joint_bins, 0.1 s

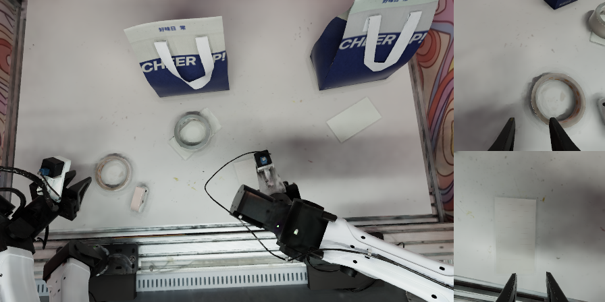R joints 64 73 44 -51 17 47, 144 -123 86, 34 2 -94, 25 -96 7, 31. L joints 42 49 20 -39 42 60, 197 330 76, 65 -30 -70, -43 -90 0, 39. Camera 128 -26 773, 17 0 -99, -4 -100 -1

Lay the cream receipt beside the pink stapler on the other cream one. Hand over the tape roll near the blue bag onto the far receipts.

125 131 124 135 128 125 89 120 129 122 141 124 118 110
